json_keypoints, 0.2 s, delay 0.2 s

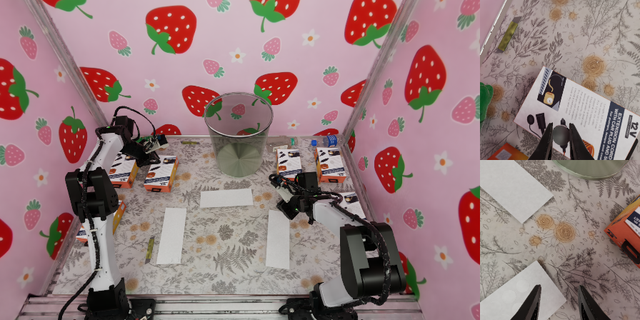R 341 -221 70, 47 34 -81, 69 -72 10, 41. L 531 286 101, 28 -42 -86, -91 -40 -11, 18. Camera -116 -57 885, 63 0 -77, -1 -100 0
{"right": {"points": [284.3, -262.1, 167.5, 320.3, -199.4, 67.0, 362.2, -243.1, 73.3]}, "left": {"points": [496.8, 336.3, 204.5, 513.2, 278.2, 99.0, 548.1, 293.4, 103.0]}}

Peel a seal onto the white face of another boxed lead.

{"right": {"points": [284.3, -262.1, 167.5, 320.0, -199.1, 67.0, 362.5, -243.4, 73.3]}, "left": {"points": [495.4, 337.5, 179.4, 504.8, 276.5, 75.1, 535.7, 289.3, 75.7]}}
